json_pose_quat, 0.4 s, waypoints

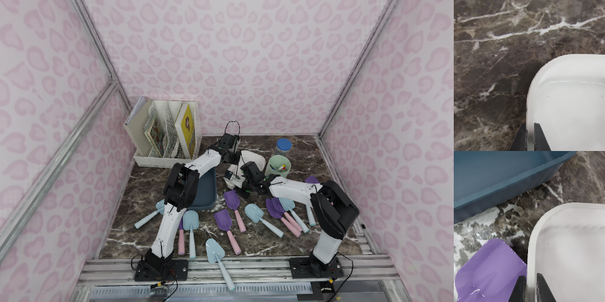R 332 0 68, 37 48 -80, 88 -44 14, 8. L 514 -6 67, 47 -40 -78, -46 -87 17, 7. Camera -119 60 894, 64 -2 -77, -2 -100 1
{"right": {"position": [0.332, 0.000, 0.068], "rotation": [0.107, -0.795, -0.516, -0.300], "gripper": 0.008}, "left": {"position": [0.514, -0.006, 0.067], "rotation": [0.153, 0.923, -0.199, 0.290], "gripper": 0.007}}

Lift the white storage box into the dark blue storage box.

{"right": {"position": [0.322, 0.018, 0.152], "rotation": [0.109, -0.784, -0.526, -0.311], "gripper": 0.000}, "left": {"position": [0.505, 0.020, 0.153], "rotation": [0.145, 0.926, -0.181, 0.299], "gripper": 0.000}}
